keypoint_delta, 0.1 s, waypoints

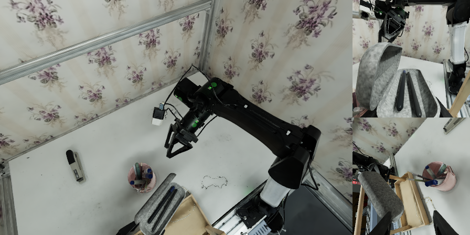R -23 494 182, -62 52 -58, -15 65 75, 57. L -67 535 -21, 63 -1 78, 78 -4 -63, 65. Camera 757, 0 86 52, 100 0 0

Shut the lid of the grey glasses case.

R481494499529506479482492505 L499500501470501524533498474
